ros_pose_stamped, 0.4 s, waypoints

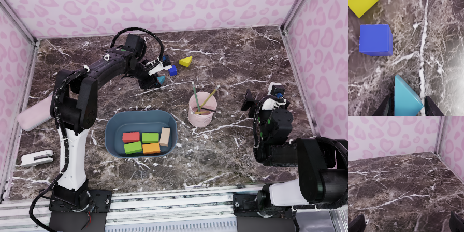R 369 -310 110, 98 -4 -21, -5 -100 -5, 94. L 465 75 23, 15 -52 -84, -95 -31 3, 41. Camera -47 -10 851, 40 1 -92, 3 -100 0
right_pose: {position: {x: 0.3686, y: -0.3104, z: 0.1100}, orientation: {x: -0.778, y: 0.035, z: -0.627, w: 0.003}}
right_gripper: {position: 0.0941}
left_pose: {position: {x: 0.4646, y: 0.0745, z: 0.0228}, orientation: {x: 0.778, y: -0.560, z: 0.223, w: 0.177}}
left_gripper: {position: 0.0414}

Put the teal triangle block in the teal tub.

right_pose: {position: {x: 0.3687, y: -0.3104, z: 0.1102}, orientation: {x: -0.778, y: 0.035, z: -0.628, w: 0.003}}
left_pose: {position: {x: 0.4658, y: 0.0702, z: 0.0181}, orientation: {x: 0.777, y: -0.561, z: 0.226, w: 0.172}}
left_gripper: {position: 0.0319}
